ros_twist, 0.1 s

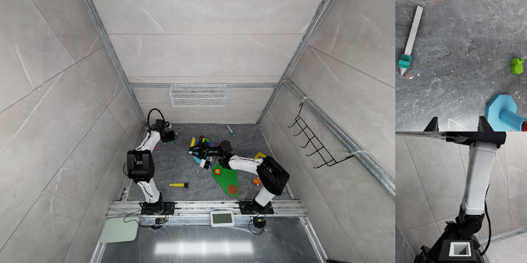R 239 96 314, -7 98 18, 23 -16 96, 27. L 451 241 153, 43 -39 -81, 0 -90 43, 37. Camera -122 65 910, 65 -1 -76, -1 -100 0

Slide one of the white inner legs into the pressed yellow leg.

right_twist: {linear: {x: 0.000, y: 0.000, z: 0.000}, angular: {x: 0.00, y: 0.00, z: 0.00}}
right_gripper: {position: 0.000}
left_twist: {linear: {x: 0.087, y: 0.067, z: -0.089}, angular: {x: 0.55, y: 0.13, z: -0.28}}
left_gripper: {position: 0.036}
